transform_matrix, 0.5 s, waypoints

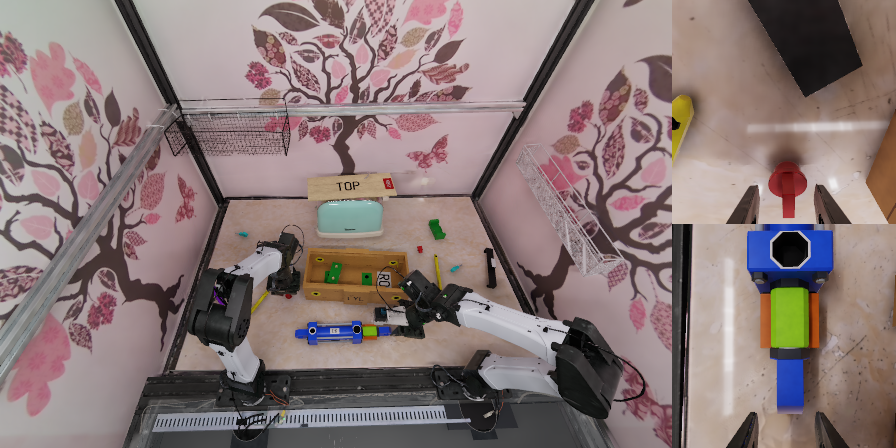R 143 -99 67, 0 46 -89, 100 0 0, 36. L 280 233 32, 0 0 -100, -1 -100 0, 33. Camera -128 71 888, 64 -1 -77, -2 -100 -1
right matrix: -0.002 1.000 -0.004 0.143 0.890 0.004 0.456 -0.099 0.456 -0.003 -0.890 0.067; gripper: 0.036
left matrix: 1.000 -0.010 0.001 0.280 -0.010 -1.000 -0.003 0.233 0.002 0.003 -1.000 0.032; gripper: 0.033

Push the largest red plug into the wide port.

right matrix: -0.002 1.000 -0.004 0.142 0.890 0.004 0.455 -0.099 0.455 -0.003 -0.890 0.067
left matrix: 1.000 0.003 0.003 0.281 0.003 -1.000 -0.004 0.233 0.003 0.004 -1.000 0.031; gripper: 0.032
